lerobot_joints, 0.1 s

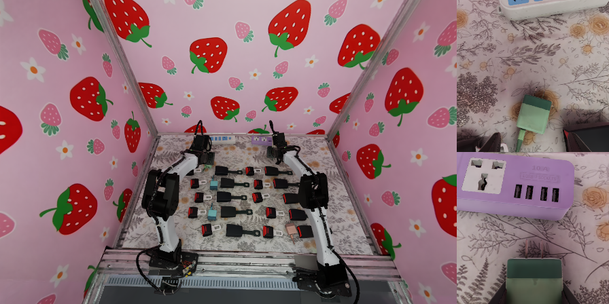R joints 19 153 133 -32 8 9, 629 -120 27, 63 7 -77, 11 -99 0, 39. L joints -8 109 78 -23 -4 -4, 484 253 98, 60 -1 -80, -3 -100 0, 58. Camera -108 49 903, 62 9 -78, 13 -99 -1
{"right_j1.pos": 18.6, "right_j2.pos": 152.6, "right_j3.pos": 133.2, "right_j4.pos": -31.8, "right_j5.pos": 7.9, "right_j6.pos": 8.9, "right_grip.pos": 41, "left_j1.pos": -7.8, "left_j2.pos": 108.9, "left_j3.pos": 78.1, "left_j4.pos": -22.7, "left_j5.pos": -3.7, "left_j6.pos": -4.5, "left_grip.pos": 60}

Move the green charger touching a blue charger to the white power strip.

{"right_j1.pos": 18.6, "right_j2.pos": 152.2, "right_j3.pos": 132.9, "right_j4.pos": -31.6, "right_j5.pos": 7.9, "right_j6.pos": 9.0, "right_grip.pos": 29, "left_j1.pos": -5.3, "left_j2.pos": 113.0, "left_j3.pos": 78.2, "left_j4.pos": -17.5, "left_j5.pos": 2.9, "left_j6.pos": 3.9, "left_grip.pos": 60}
